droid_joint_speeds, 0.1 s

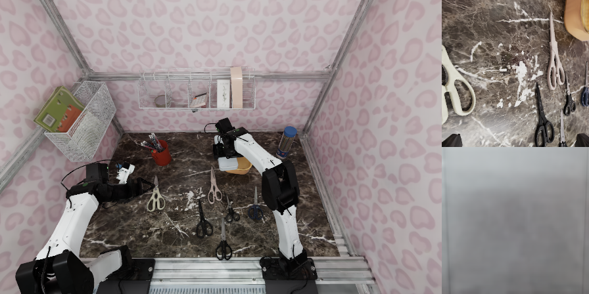R joints 28 123 111 -55 4 20, 459 -80 140, 38 11 -92, 14 -99 -6, 85. L joints 15 64 48 -51 42 -5, 256 254 172, 43 -57 -70, 2 -77 64, 80. Camera -113 -59 885, 64 1 -77, 0 -100 -1

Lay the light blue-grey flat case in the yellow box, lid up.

[-0.20, 0.37, 0.54, -0.24, 0.13, 0.29, 0.22, -0.15, -0.04, 0.20, -0.33, -0.53, 0.11, 0.10]
